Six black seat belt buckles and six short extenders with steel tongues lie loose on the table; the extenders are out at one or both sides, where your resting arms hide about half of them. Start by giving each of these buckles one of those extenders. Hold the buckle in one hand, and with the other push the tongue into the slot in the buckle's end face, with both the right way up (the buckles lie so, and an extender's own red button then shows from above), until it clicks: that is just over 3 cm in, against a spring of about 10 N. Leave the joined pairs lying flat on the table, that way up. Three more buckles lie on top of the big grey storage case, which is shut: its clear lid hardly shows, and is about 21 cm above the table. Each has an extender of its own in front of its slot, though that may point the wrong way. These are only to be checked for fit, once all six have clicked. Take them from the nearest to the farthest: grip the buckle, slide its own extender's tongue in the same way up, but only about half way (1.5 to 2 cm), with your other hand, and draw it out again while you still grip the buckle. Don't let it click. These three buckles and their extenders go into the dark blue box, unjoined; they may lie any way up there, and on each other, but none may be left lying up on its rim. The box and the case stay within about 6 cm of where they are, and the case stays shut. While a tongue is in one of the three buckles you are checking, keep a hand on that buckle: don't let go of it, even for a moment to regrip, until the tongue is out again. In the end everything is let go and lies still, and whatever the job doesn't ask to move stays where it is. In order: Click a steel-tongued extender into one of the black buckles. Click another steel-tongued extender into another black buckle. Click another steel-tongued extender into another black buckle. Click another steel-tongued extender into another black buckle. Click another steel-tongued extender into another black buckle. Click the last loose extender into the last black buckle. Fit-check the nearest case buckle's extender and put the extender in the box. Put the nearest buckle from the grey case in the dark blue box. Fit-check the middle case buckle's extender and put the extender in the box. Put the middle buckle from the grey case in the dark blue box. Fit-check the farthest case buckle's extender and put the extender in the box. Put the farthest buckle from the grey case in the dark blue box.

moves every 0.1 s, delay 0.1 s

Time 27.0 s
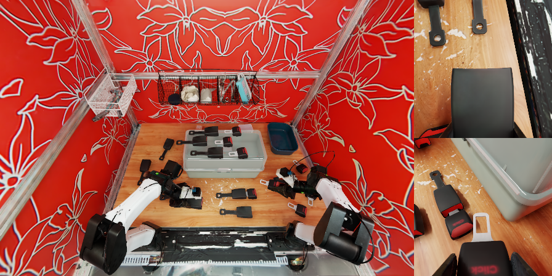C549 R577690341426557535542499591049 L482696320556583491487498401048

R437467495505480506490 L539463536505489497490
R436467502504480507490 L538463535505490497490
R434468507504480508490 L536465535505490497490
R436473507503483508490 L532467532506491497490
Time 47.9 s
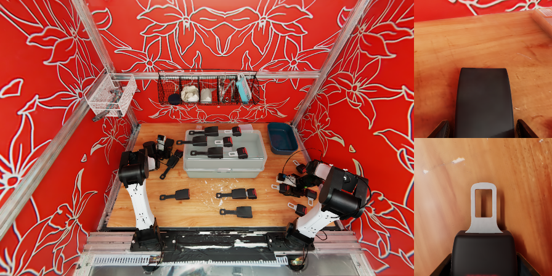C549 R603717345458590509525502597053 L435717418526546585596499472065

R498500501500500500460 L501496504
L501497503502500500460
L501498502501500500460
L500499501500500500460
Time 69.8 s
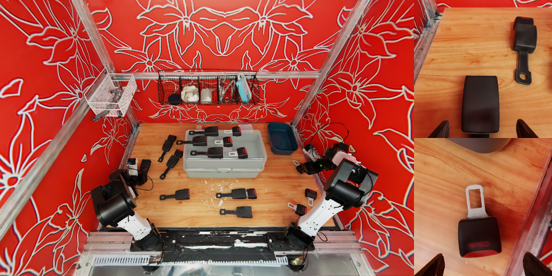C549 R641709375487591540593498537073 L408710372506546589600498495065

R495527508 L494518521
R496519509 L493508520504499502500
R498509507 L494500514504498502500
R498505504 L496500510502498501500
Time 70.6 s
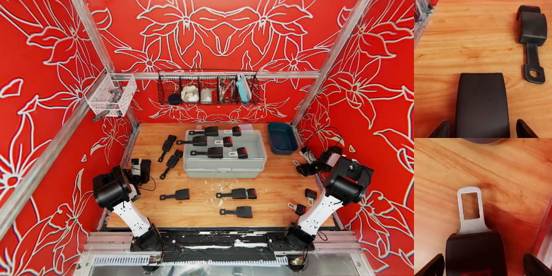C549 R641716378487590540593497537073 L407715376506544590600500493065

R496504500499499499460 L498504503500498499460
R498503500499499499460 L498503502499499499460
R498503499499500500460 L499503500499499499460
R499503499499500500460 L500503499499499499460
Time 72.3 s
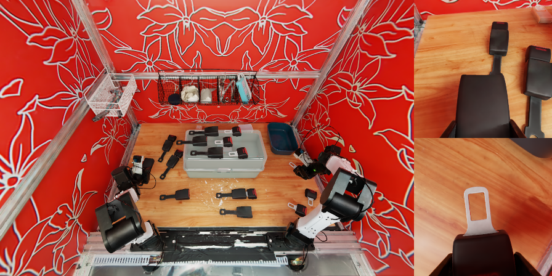C549 R622702363483592536583493555053 L422696365514548586598503482048

R440468465509474500490 L564483454496524502490
R438470466509473501490 L565483454496524502490
R436471468508472503490 L566481454497524501490
R434473469507472505490 L567478454498524500490
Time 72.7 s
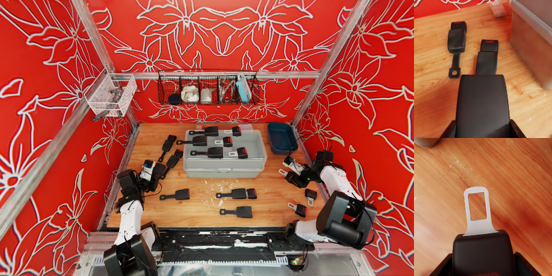C549 R604696351476590536565488575053 L440689352530552580592506462048

R431468479507470508490 L565478457499524499490
R428463486508469510490 L562476461501522498490
R425468491504468512490 L559481470504521495490
R424471494501468511490 L557485478506519491490
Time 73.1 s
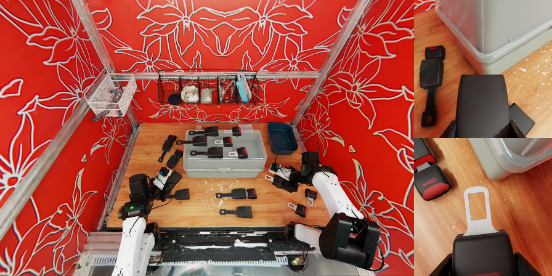C549 R582691345461588526537489592053 L462685339551553568578505437048

R424472496500468509490 L557488488507519489490
R424474495499469507490 L559492495507519489490
R425472494499469506490 L561478497509519489490
R426471494498470505490 L563461497513519489490
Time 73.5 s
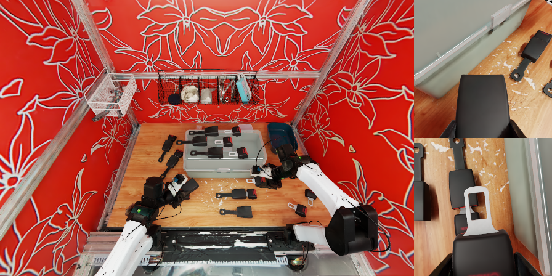C549 R557688343453588507500492600053 L482688332569552550560498420048

R435478491496476504490 L562457493513519489490
R445486486495481503490 L561458490511518490490
R464489485496490503490 L548463494510513491490
R476487489497496504490 L536469497509509491490
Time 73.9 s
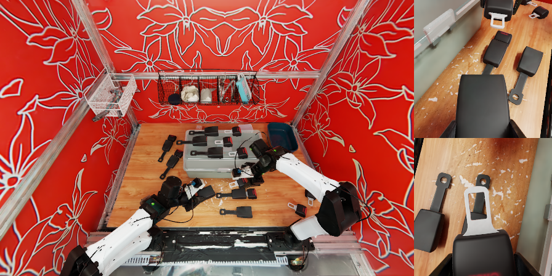C549 R538687339455589490474498597053 L500688324579553531539495408048

R488484496499500505490 L520471503509504491490
R492483501500501505490 L512470507509501491490
R494483502501501505490 L509468508509501490490
R494483503501501505490 L509468507509501490490
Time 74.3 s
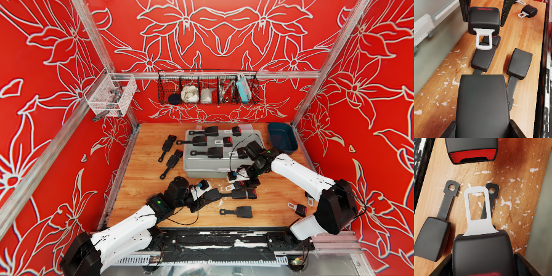C549 R536688337455589488474499596053 L502689323579553529537495407048

R494483502501501505490 L509468507509501490490
R495483503501501505490 L509469506509502491490
R495485501501500505490 L508471506508502491490
R497489499500500504490 L506476504507502493490
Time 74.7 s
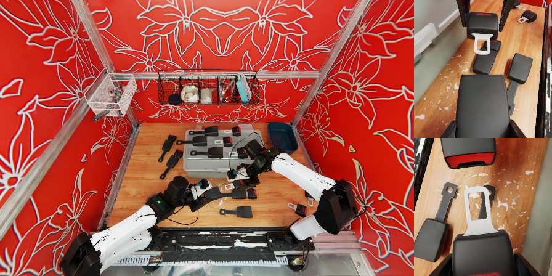C549 R535685339453588490474497597053 L504685325582549532537498407048

R499493498 L504486501504502495490
R500494498 L502495498
R500495499 L500501498
R500496500 L499503499
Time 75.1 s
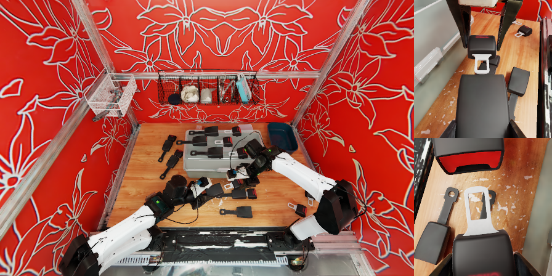C549 R534684337452587489474498596053 L505681325584543532535500407048

R500498501 L499503499
L499503500
L499503500
L499503500
L499503500
L499503500
L499503500
L499503500
R499501500 L499502500
R497501499500500499490 L500501500
R496501498501500498490
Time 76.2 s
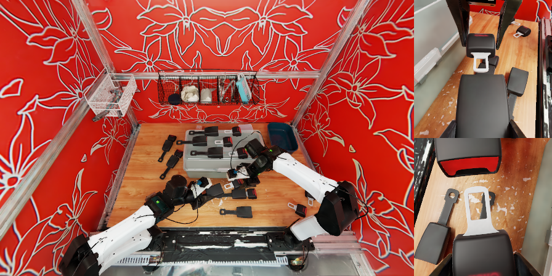C549 R534683337451587489474498597053 L505681325585543531535499406048

R495502498
R494502498
R495502498
R496502499
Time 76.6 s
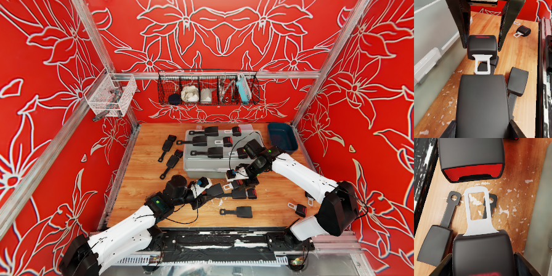C549 R533683336451587488474499597053 L505681325585543531535499406048

R496502500
R496502500
R496502501
R496502501
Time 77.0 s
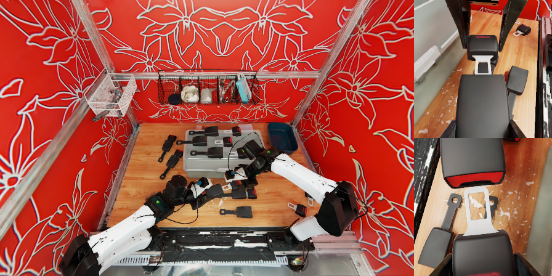C549 R532683335452587488474499597053 L505681325584544531535499406048

R496502501 L500498501
R496502501 L500498501
R496502501
R497502502
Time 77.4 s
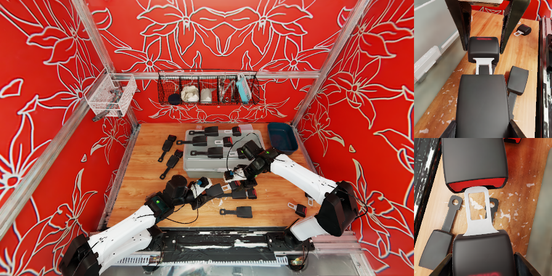C549 R531683335452587488475499597053 L505681325584544531535499406048

R497502502
R497502502
R498502502
R498502502
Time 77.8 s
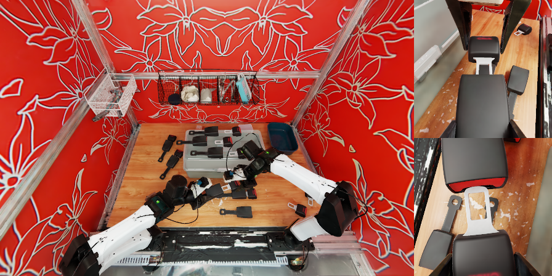C549 R531683335452587489475499597053 L505681325584544531536499407048

R498501502
R498501501
R498501501 L501498500
L501498500
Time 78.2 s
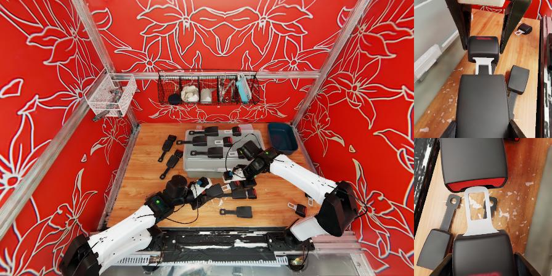C549 R530684335453588490474497597053 L505681325584544532536499407048

hold
hold
hold
hold
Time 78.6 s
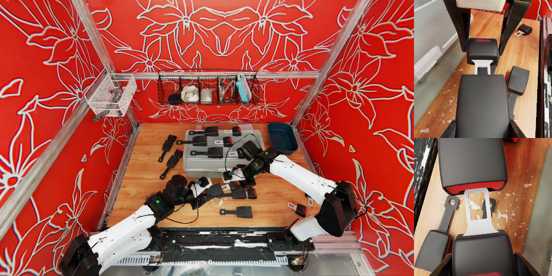C549 R530683336453588490474497597053 L505681325584544532536499407048

R497502498
R494502496
R488502494
R483502493
R481502493
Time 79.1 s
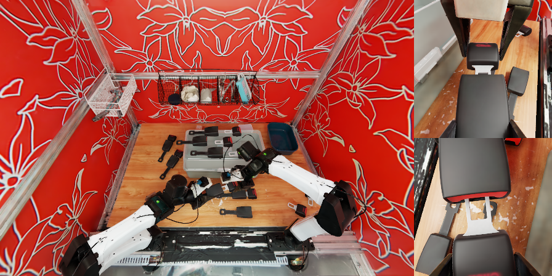C549 R527684334453588490474497596053 L505681325584544531535499406048

R481501493
R476499492 L501498501
R473497492500499503490 L502496502502500498490
R476496494500499504490 L502495502502500497490
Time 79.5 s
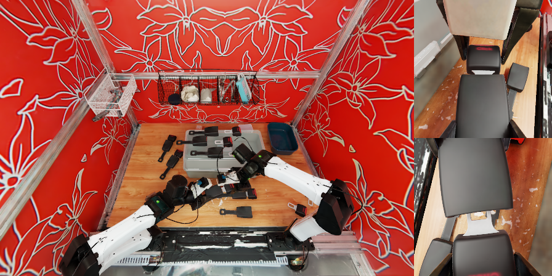C549 R524685333458590491476498597053 L504682325583546531536498407048

R480496495500498505490 L502494502503500497490
R487497497499499505490 L502495501502501497490
R487497497499498506490 L502495501502501498490
R487497496499498506490 L502495501502501498490
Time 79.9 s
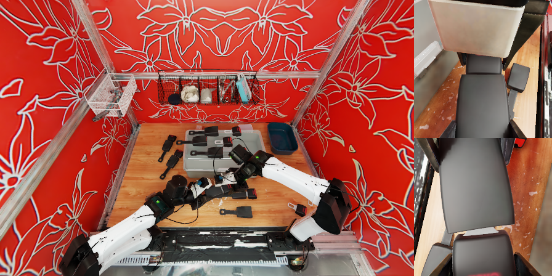C549 R522685332458590491476498597053 L504682325583546531536499407048

R487497496499497506490 L503495500502501498490
R494497499499497506490 L502495500
R501497502500497505490 L502495501
R505497503499497505490 L502495501
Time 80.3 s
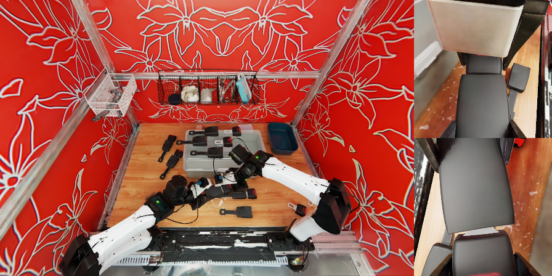C549 R522685332457590491477498597053 L504682325583545532536499407048

R508497504499497505490 L502496500
R508499502500498503490 L501497500
R507500501
R507501500
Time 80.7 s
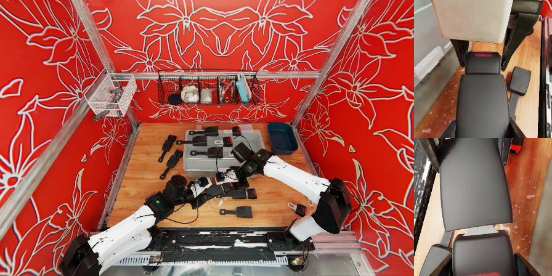C549 R523684333453588489475499597053 L505681326584543533536500407048

R507501500
R507502499
R507502499
R507502499
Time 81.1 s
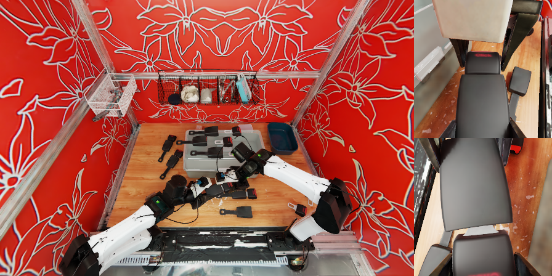C549 R523684333453588489475498597053 L505681326584543533536500407048

R507502499
R506502499
R505503499
R504503500 L499502500
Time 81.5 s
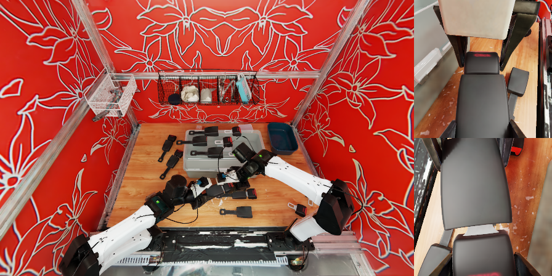C549 R523683333452587490474497596053 L505681325585543531535499406048

R504503500 L499502500
R504503499 L499502500
R504503499 L499502500
R504503499 L499502500
R503502500
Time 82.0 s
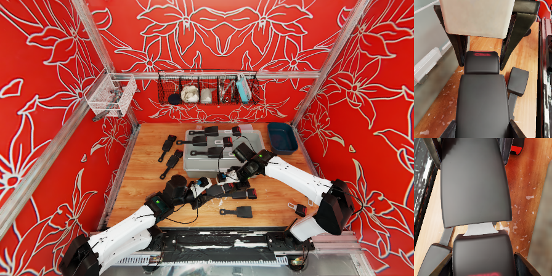C549 R523684333452587490474497596053 L505681325585543531535499406048

R502501500
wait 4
R501501501500500499521
R501501501500500500521
R501500501500500500519
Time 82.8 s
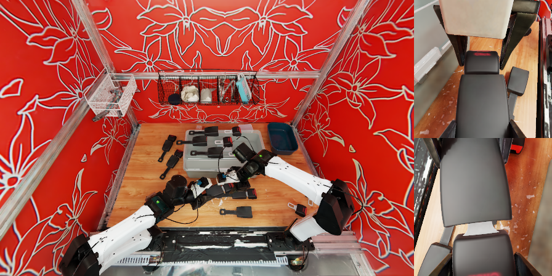C549 R524684333454588490474498597072 L505681325585543532535500406048

hold
R498498500
R497498500
R500494500
R502490500
R505486500 L493507496499503501490
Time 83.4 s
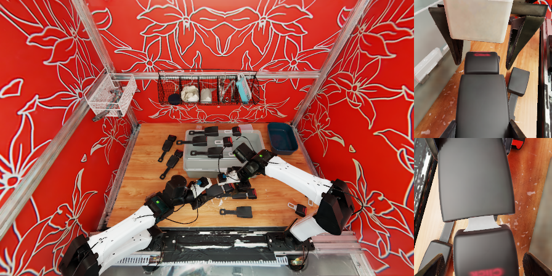C549 R525685334455588490474498597073 L505681325584543532536500407048

R506481500 L487514492499506501490
R509475500501500502500 L476526482499513501490
R512471500 L467541472498518503490
R519477496501502501500 L465549463496523504490
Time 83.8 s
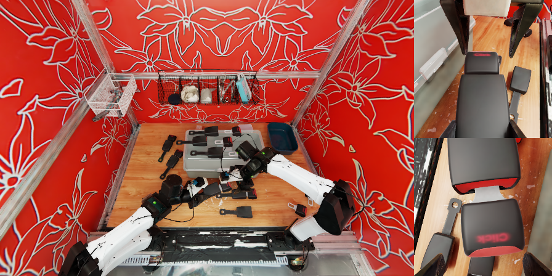C549 R529681334456589490476499597073 L498683326586541531533503406048

R525485494500504499500 L469549457495526504490
R531495490499506497500 L475543456495527502490
R536504488498508495500 L478540454494527500490
R540511487497509493500 L484538456493523498490
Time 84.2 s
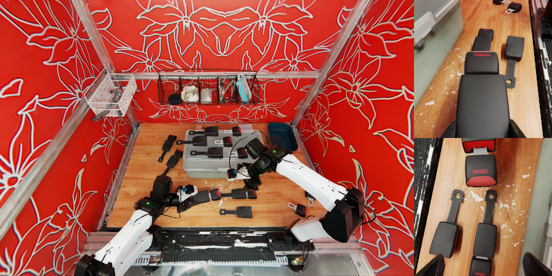C549 R538678333456590493482499598073 L488695322586547519519506402048

R541513489498509492500 L490534458493520496490
R542514490499509492500 L497524463494516494490
R542514490499509492500 L501516468494512493490
R542514489499510492500 L502508472493508492490
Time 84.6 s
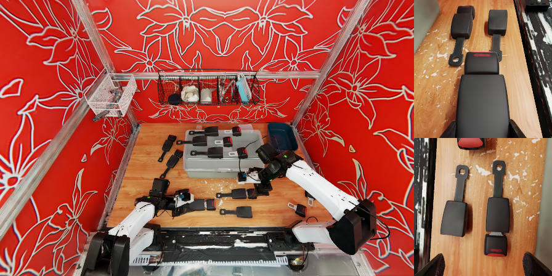C549 R551683330462592495494502600073 L484705318586550509506507400048

R542514489499509492500 L503503474491506492490
R542515489499509492500 L503501476490505492490
R543515489499509491500 L504501476488504492490
R542515488499508491500 L504501476487504492490
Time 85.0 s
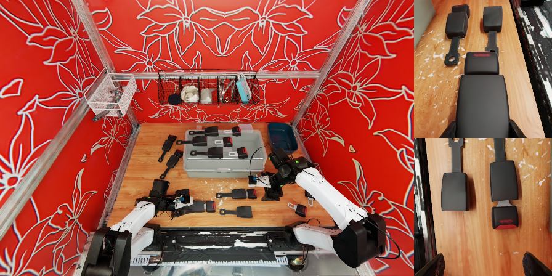C549 R565688328468595499507504600073 L484705317586550508504510401048

R542515488498508491500 L504501476487503492490
R541515488498507491500 L503508477488503493490
R541515488498507491500 L503515481490502494490
R540514487498506492500 L502520487493502496490
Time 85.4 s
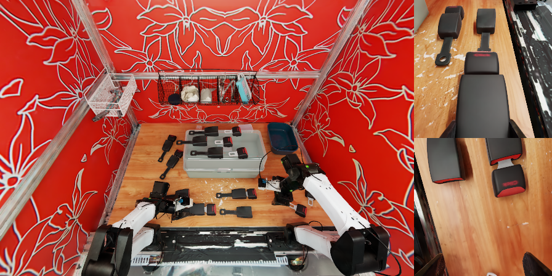C549 R578693325476597501519504598073 L484708313588547503502502400048

R540514487498506492500 L502521494497501496490
R538513488498506492500 L502513499500501496490
R537514488497505492500 L502507501501501497490
R537513489498505492500 L502501500502501497519
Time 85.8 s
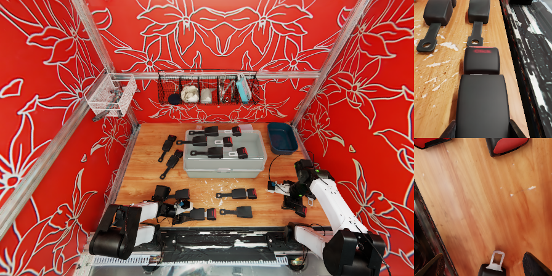C549 R591697322482598501531505595073 L484714312589546501502499400048

R537513490498505492500 L501501498500500498519
R537513491499505491500 L501501495498500499517
R537513492499504491500 L499504493495500501500
R537513492498504492500 L496497497497499502500
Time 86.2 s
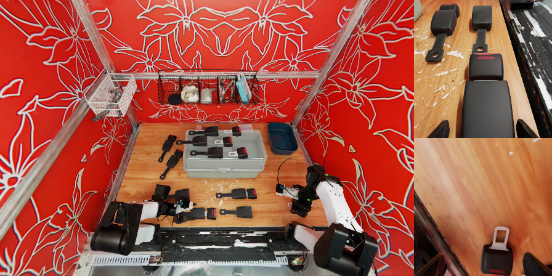C549 R602701319489599501541503591073 L485713313591542502501505400065

R536513493498504492500 L494489503501499502500
R531512494498503493500 L489483503500499502500
R526510495498502494500 L486482500497500503500
R521508496499501495500 L483484491492501503505
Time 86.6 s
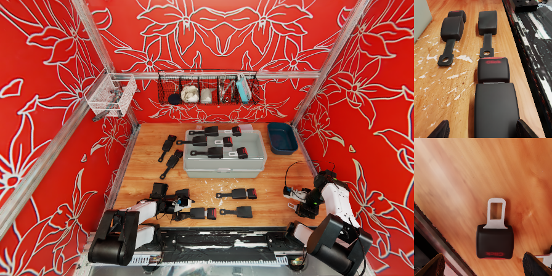C549 R612705317495600500548502588073 L483707317591542508503511401065

R518507497499501496500 L483485483490503503505
R511505497499500497500 L487490476489503502500
R506503498 L492496471487504501500
R502502498 L497500472487504501500
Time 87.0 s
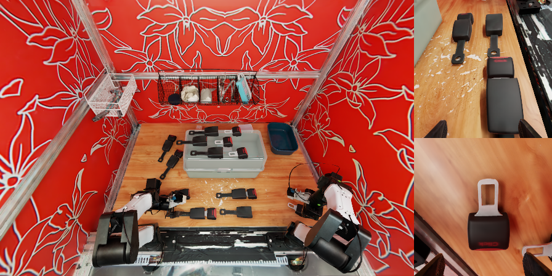C549 R616706317499600501549500587073 L478703317590543507504509400069

R501502498 L499501479489503501500
R500502497 L500500486492502501500
R500502497 L499501490493501502500
R500502498 L499501491493501502500
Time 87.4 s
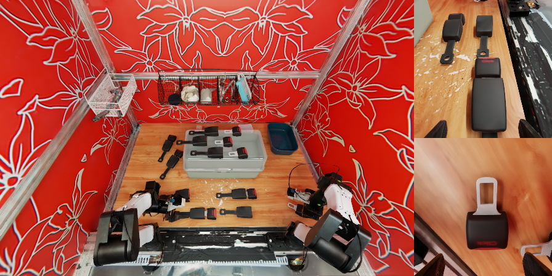C549 R616706316499600500549500587073 L478703314590543504502506400069

L499501491493501502500
L499501492494501502500
L499501494495501502500
L499502496496500502500
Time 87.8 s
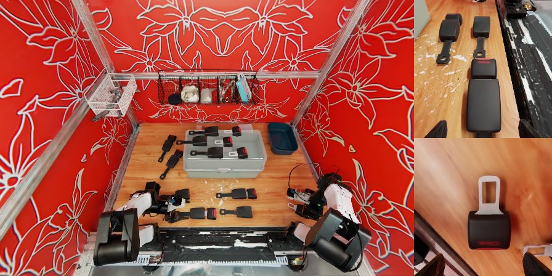C549 R617707316499600499549501587073 L478703312590543502501502400069

L499502498
L499502499
hold
hold
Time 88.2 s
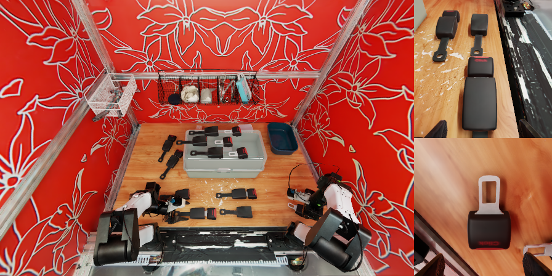C549 R617707316499600499549501587073 L478703311590544501501500400069

hold
hold
R501508503 L503500502
R502517506 L506500503500501500500
R502526506 L510499504500502500500
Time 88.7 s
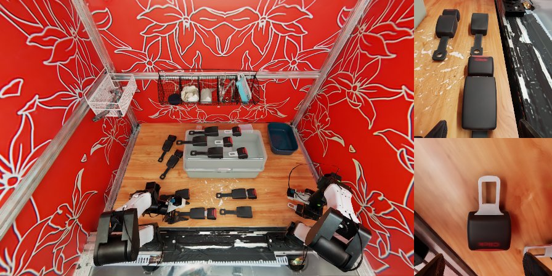C549 R617709316498600498549502587073 L478704311590545500501498400069

R503529506 L512499505500502500500
R504522507502500498500 L516498508500502501500
R505515508503500497500 L519498510499502501500
R505506509503500497500 L523499512499502501500
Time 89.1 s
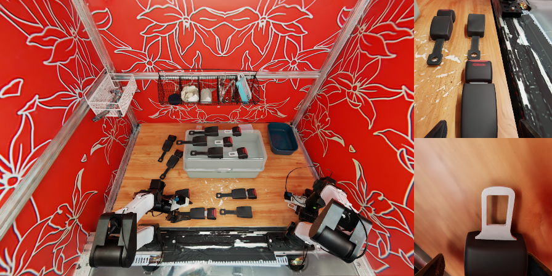C549 R616717316497600497549504587073 L483703311589546494496496400069

R504502507503500498500 L524499515499501501500
R502500505502500499460 L527498517499501501500
R501500503501500499460 L529497518499501501500
R500500502500500500460 L533496519501501501500
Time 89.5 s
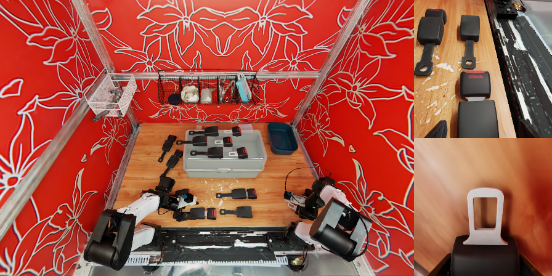C549 R617718317499600499548502588053 L490704312587547487491490401069

R500500501500500500460 L537495520503500501500
R504485506503500497460 L540495518504500500500
R507470512506500495460 L542494518504498499500
R503457512506499495490 L544493517505497499500
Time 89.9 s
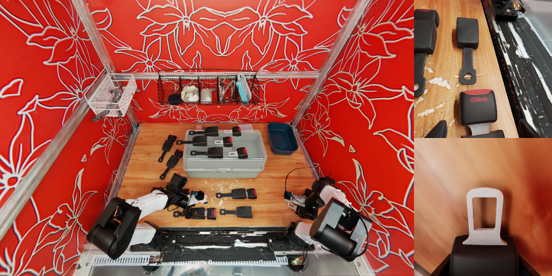C549 R617716318500600500548500588053 L501705313584550481486486402069

R497449510505499497490 L545492516506496498500
R477461508502496500490 L547492515508495497500
R460474506499494503490 L548492514509494496500
R448486508498492504490 L548491512509494495500
